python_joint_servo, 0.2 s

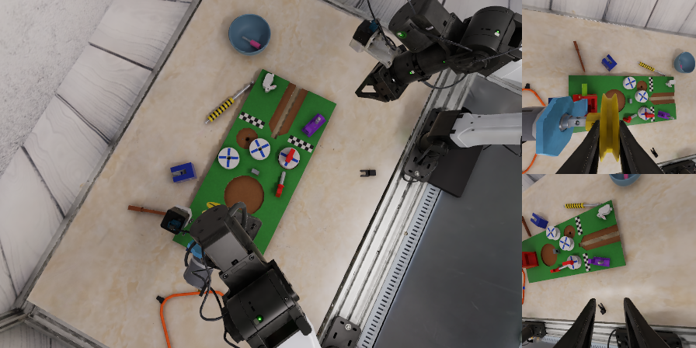R joints -1 63 62 -65 -10 16, 242 -278 198, 41 18 -89, -21 -94 -28, 38. L joints -28 99 103 -63 -3 -29, 380 115 252, 48 -19 -86, -2 -98 20, 21. Camera 318 72 845, 6 -12 -99, -89 -46 0
right.servo_j([-0.015, 1.092, 1.080, -1.138, -0.183, 0.287])
right.gripper.move(0.038)
left.servo_j([-0.490, 1.728, 1.789, -1.099, -0.056, -0.510])
left.gripper.move(0.021)

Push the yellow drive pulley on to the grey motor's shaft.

right.gripper.move(0.037)
left.servo_j([-0.492, 1.730, 1.786, -1.099, -0.066, -0.510])
left.gripper.move(0.000)
